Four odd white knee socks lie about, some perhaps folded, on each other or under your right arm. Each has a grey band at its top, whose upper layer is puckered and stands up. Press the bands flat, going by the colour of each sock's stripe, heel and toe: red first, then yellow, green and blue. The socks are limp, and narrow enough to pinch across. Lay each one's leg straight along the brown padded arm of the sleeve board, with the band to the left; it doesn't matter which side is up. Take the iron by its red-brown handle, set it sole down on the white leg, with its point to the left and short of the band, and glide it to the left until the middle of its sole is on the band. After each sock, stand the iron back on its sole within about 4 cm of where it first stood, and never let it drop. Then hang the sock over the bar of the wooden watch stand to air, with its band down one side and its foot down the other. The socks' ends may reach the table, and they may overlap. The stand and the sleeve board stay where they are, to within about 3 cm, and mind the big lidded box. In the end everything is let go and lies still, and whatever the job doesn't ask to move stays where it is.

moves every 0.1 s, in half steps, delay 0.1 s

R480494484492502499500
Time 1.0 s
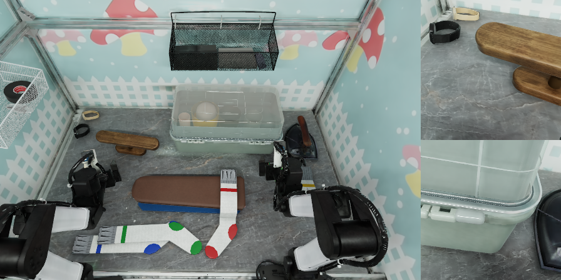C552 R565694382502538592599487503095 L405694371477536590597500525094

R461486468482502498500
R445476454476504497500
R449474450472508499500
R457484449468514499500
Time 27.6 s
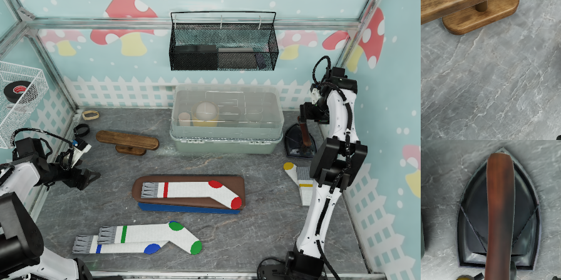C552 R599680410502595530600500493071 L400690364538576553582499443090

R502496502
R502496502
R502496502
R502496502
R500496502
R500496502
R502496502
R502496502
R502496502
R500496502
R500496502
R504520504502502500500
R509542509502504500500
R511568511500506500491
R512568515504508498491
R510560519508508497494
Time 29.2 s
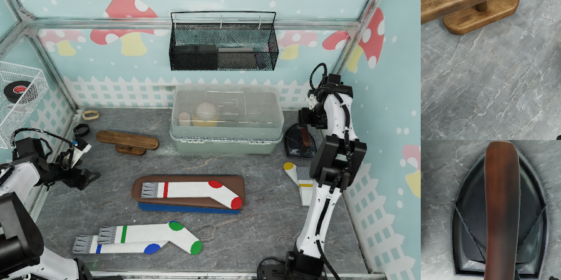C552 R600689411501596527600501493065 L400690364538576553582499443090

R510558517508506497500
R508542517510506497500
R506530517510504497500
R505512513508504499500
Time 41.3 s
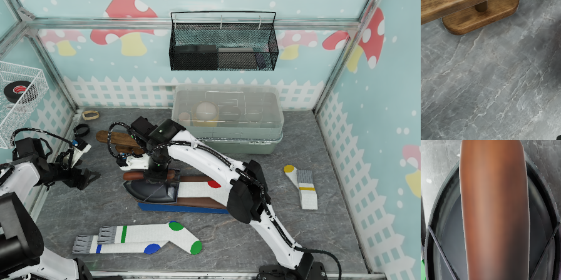C552 R458683351471596502503498600027 L400690364538576553582499443089

R528424481493498509490
R526428483495500510490
R520436484497500508490
R514446483495498508490
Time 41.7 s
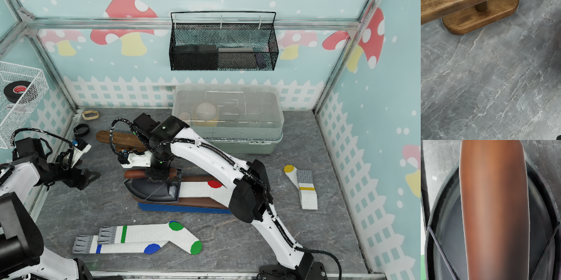C552 R460678351470595502503499600027 L400690364538576553582499443089

R510458483495498506490
R510462483493498505490
R508468485493498505490
R505472488495500506490
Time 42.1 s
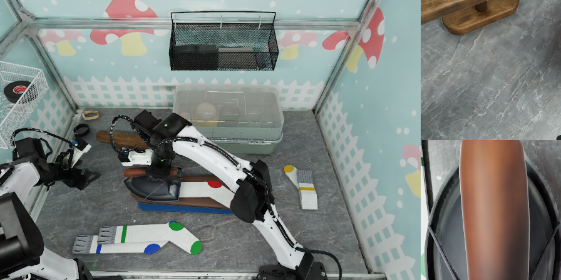C552 R460676350469595501502500600027 L400690364538576553582499443089

R503480492
R500488496
hold
R496508502
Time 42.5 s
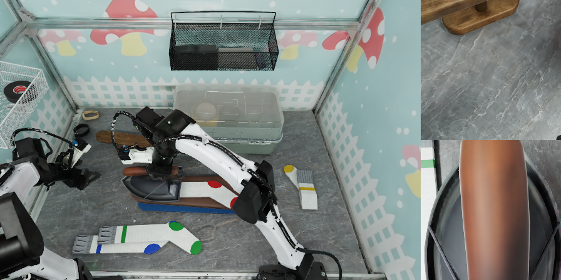C552 R461672348467594500502501600027 L400690364538576553582499443089

R498512504
R498512504
R524512503
R550514501
R578512500
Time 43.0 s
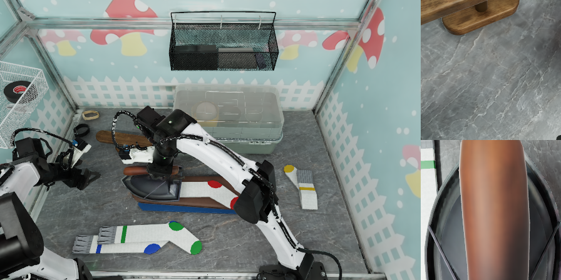C552 R463673348466594499503502600027 L400690364538576553582499443089

R593506500502502496490
R592502502
R582502503
R576510502504496500490
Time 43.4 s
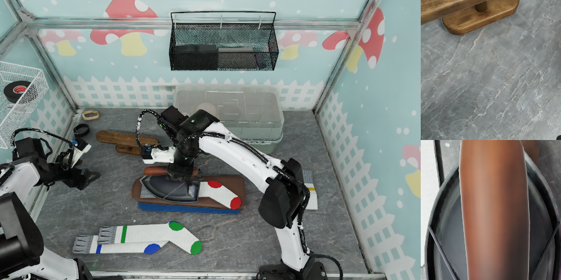C552 R480671348467595500507502600027 L400690364538576553582499443089

R576520500
R579530498498494498490
R581534494496494496490
R581534492496496496490
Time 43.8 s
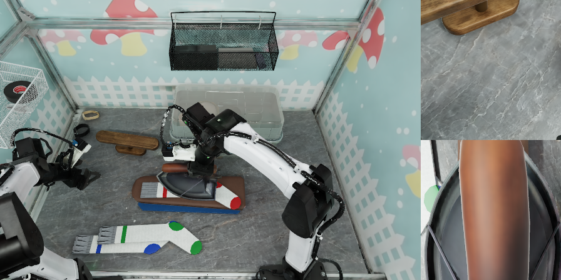C552 R492669349466594503508499600027 L400690364538576553582499443089

R581532492494496495490
R579530492494498497490
R579532492492502497490
R581536492490506497490
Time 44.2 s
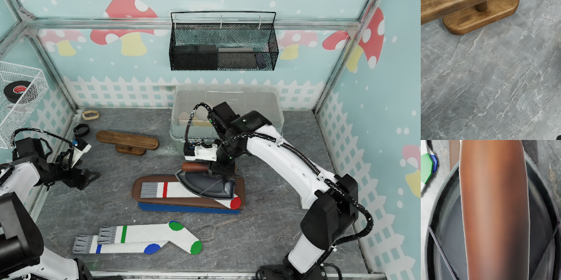C552 R509668349466594507512497599027 L400690364538576553582499443089

R581540492488512495490
R581542496486518497490
R581542496486524497490
R581544498484528496490
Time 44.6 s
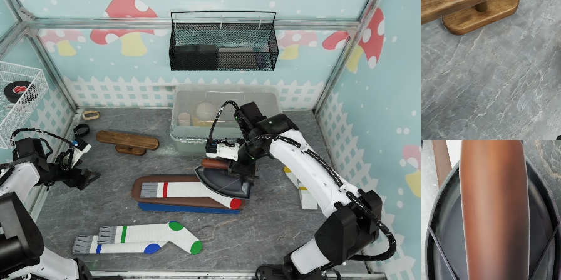C552 R524668350467594513525496597027 L400690364538576553582499443089

R578544500484530496490
R578544504484534498490
R580544504484536498490
R580546504482538500490
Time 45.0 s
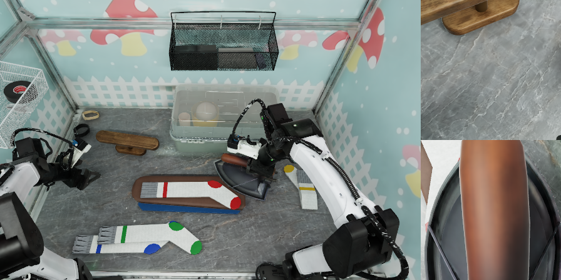C552 R536668352469593519540495591027 L400690364538576553582499443089

R580546506482538500490
R580546508482538500490
R580546508482538502490
R580548508482538502490
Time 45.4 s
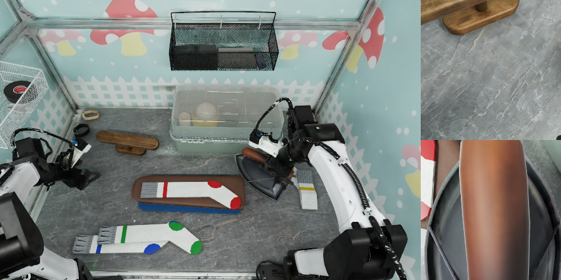C552 R551667353474593526559495580027 L400690364538576553582499443089

R580548508482538502490
R578546508481538504490
R579546510483538504490
R581548513483538504490
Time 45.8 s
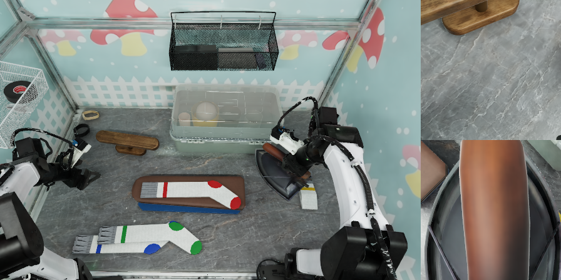C552 R565668355480593530576495565027 L400690364538576553582499443089

R583548515483538504490
R582548523485538506490
R585550531485540506490
R585552549485540506490
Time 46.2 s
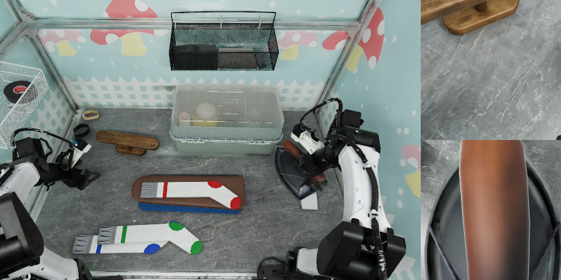C552 R578668354486593534588496548027 L400690364538576553582499443089

R584552565485542506490
R578550585490540503490
R577546595492540501490
R568548604494538499490
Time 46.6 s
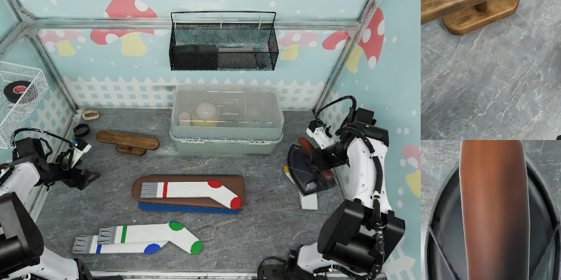C552 R589671360489594533596501530027 L400690364538576553582499443089

R561552605492538499490
R551558606492536499490 L523496492496512504500
R543560607490534499490 L546494487491522507500
R535560610490532497490 L567490479489534511500
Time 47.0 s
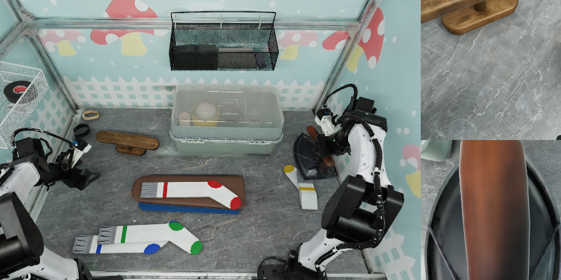C552 R597673375495594534599502511027 L402690364539576551580498441089

R528558612490530497490 L579488474486540515500
R528558612492528495490 L578488468484542516500
R531558610492530495490 L576488464484542518500
R533568604493528493490 L574488462484542520500
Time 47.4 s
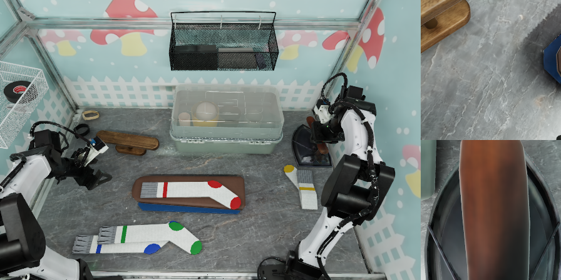C552 R598676388496594533600504501027 L414688362544580540567499426089

R532576600493526493490 L574490462484540520500
R529592588491520491490 L573492459484540522500
R526602581491514491490 L570492461486540523500
R523608571491510491490 L568496461485540525500
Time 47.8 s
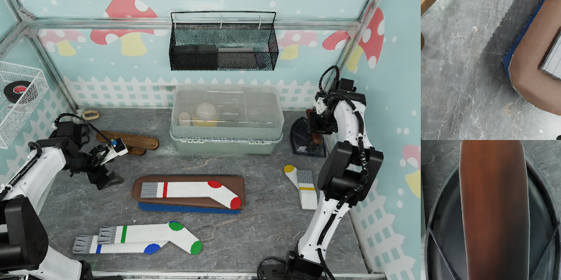C552 R600682401498594533600505492027 L428685359545586526549500413089

R524610563493508489490 L566498461485540525500
R521598544495506489490 L564502463485540525500
R521584532497506488490 L562502462485538525500
R520564522497506488490 L537504470488526521500
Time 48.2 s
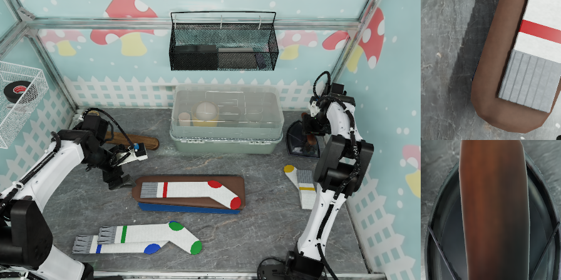C552 R600693408497595531599506491027 L442683355541590513528501404089

R517564514495506487490 L531504473490524519495
R514574503489504489490 L525504474490522519495
R510580497485504490490 L529504477492522519500
R511578495485504492490 L524504478492518515500
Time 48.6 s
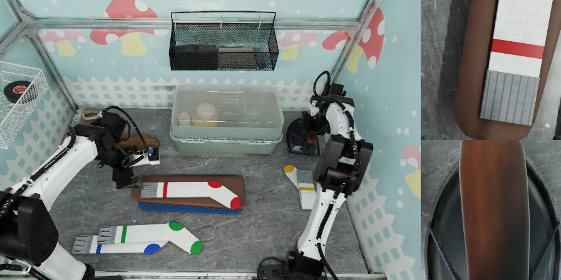C552 R601694410499594534599505491027 L450682352535594505513501401085

R509580493483504492490 L516506480492514515500
R509584491483504492490 L510506485493512513500
R509586489481504492490 L510504485495512514500
R507588489481504492490 L510504485495512512500
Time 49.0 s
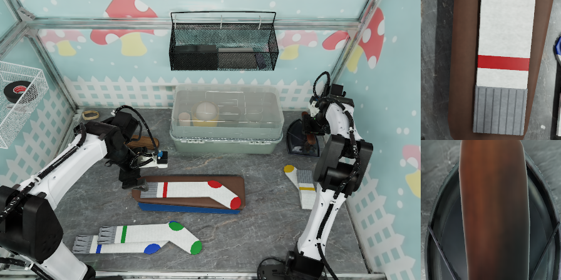C552 R601694409498594533599505491027 L454682351532595502508500400085

R509586489481504492490 L508504485495512512500
R507584489481504492490 L507504487495512512500
R509582489481504492504 L505506488495510512500
R509580491483504492500 L505506488495508510500
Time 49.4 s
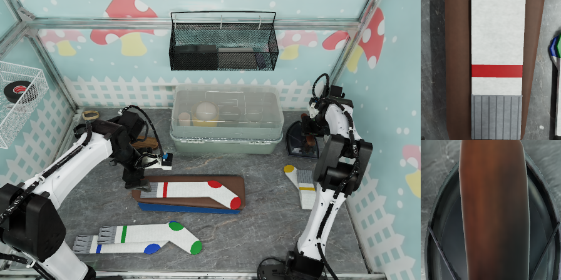C552 R601696409498595532599505490027 L457681350529596501502500400085

R509578491483504490514 L499506490495506510500
R509578491483504490514 L497506492495504508500
R506584483479504492530 L493508491495504508500
R497620451460506498521 L493508491495504508500
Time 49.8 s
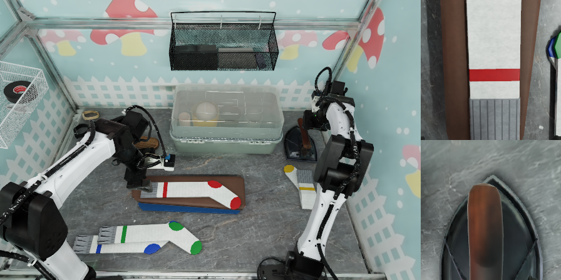C552 R603689415502590544600502491045 L458681349528596500500500400085

R495636435452506501511 L493508491495504508500
R497630437453506503500 L495508491495502506500
R498614445459504504500 L495506493495502506500
R498586458467502505500 L496502496
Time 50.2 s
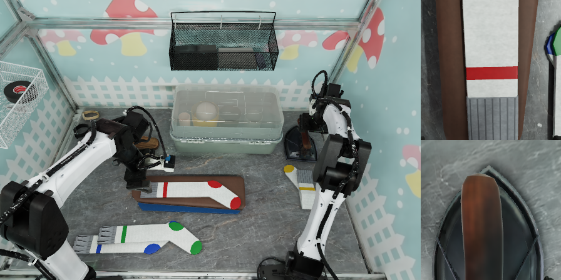C552 R603698411505594534599499489060 L457682349526597498500498400085

R497550474479502504500
R497520488492500503500
hold
R500496504
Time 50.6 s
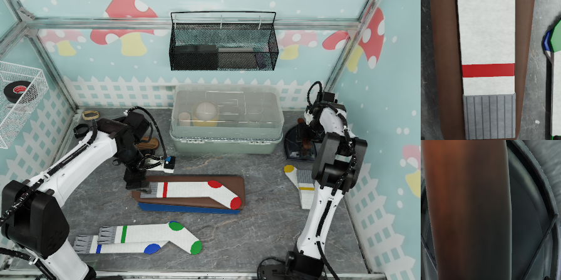C552 R602705407504597525599499488060 L457682348525597497499497400085

R500496504
R500496504
R500496504
R500496504
R500496504
R498496504
R498496504
R498496504
R500496504
R500496502
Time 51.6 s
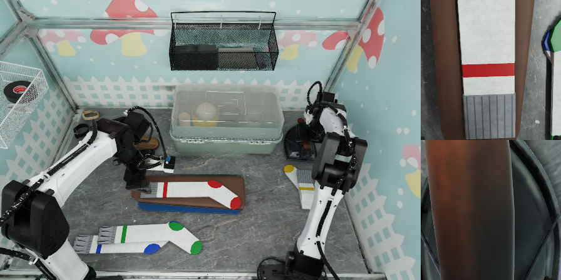C552 R602705407503597525599500488060 L457682348525597497499497400085

R502496502
R502496502
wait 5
R499474488504500498500
R499450476506500499500
R495416453510500499508
R492384443516500498508
R493394429518498498508
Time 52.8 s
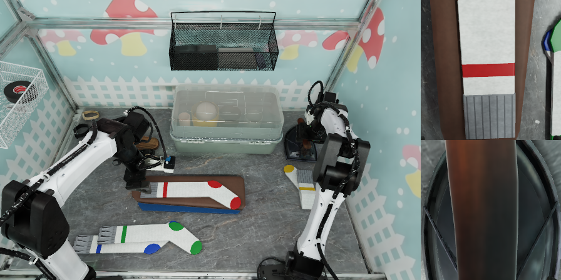C552 R601700404503596527599500489066 L457682348525597497499497400085

R496422421516498498500
R495468417510496499505
R494496419508496499500
R492508423508494499500
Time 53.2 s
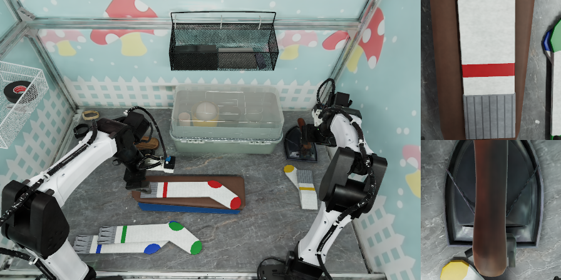C552 R599688389503594534599501489074 L457682348525597497499497400085

R494504425512494497500
R495498431517494496500
R495496431517494496500
R495498433517494496506
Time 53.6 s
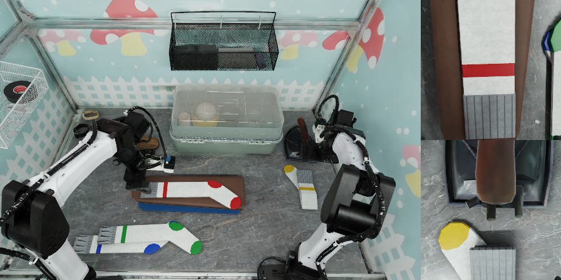C552 R597690376502593536600501490074 L457682348525597497499497400085

R493502433514492497506
R497502455510494497500
R496502461510494497500
R496502465510494497500
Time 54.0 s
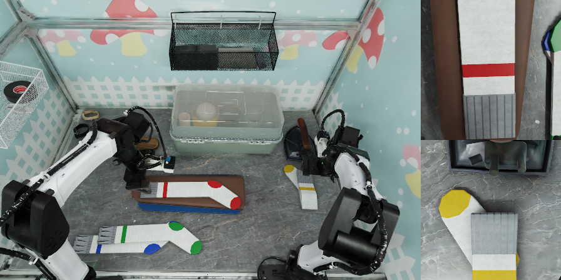C552 R596691365503591542600501493080 L457682348525597497499497400085

R495506455508494499500
R497502468506496499500
R497500476506496499505
R496504479506496501505
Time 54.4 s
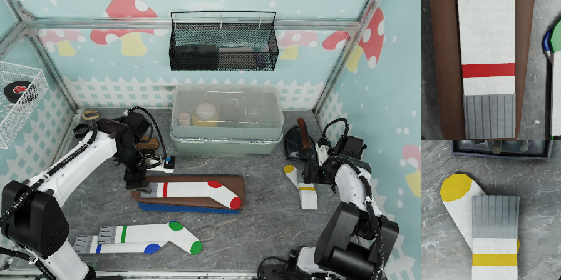C552 R595692359502590544600500494081 L457682348525597497499497400085

R497506476
R496504477
R496502481
R496502481504496498500
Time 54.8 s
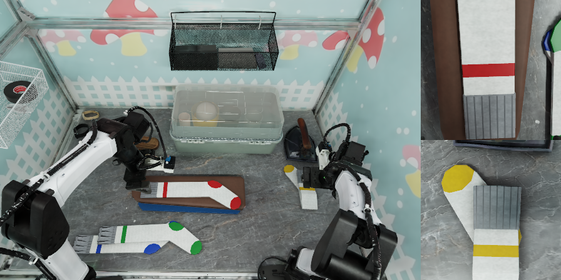C552 R595692356502589545600501494084 L457682348525597497499497400085

R498504484
R497504486
R497504488
R499504490
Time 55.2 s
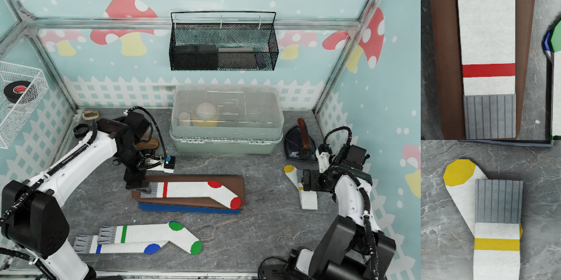C552 R594692354502589546600500495084 L457682348525597497499497400085

R499504492
R500502496
R498502496
R498502496
R498502496
R500502496
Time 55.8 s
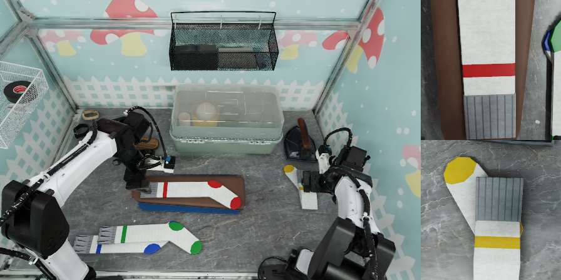C552 R594692353502589546600500496084 L457682348525597497499497400085

hold
hold
hold
hold
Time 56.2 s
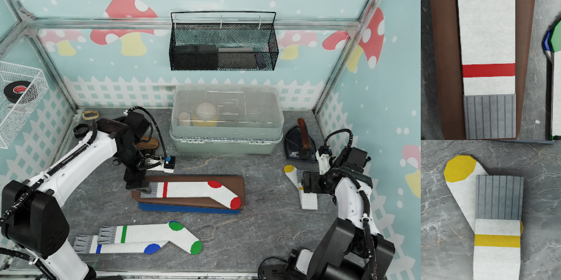C552 R594693353502588547600500496084 L457682348525597497499497400085

R502518518
R504534537500502500500
R506552553500504502495 L514518499500500498500
R509564563498506502495 L526538501500498496500
R513564568500510500493 L538558500498496496493
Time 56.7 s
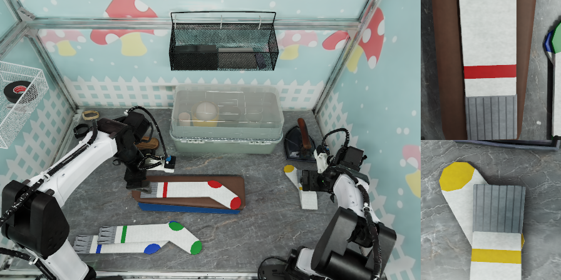C552 R595697357500588547600501497081 L458682349525597498498499400085

R517560572502510496500 L542576498494494495493
R517556566502510496500 L540578504494492495494
R520554560505510494500 L534578506496492496500
R517542546505510494500 L519562506498492498500
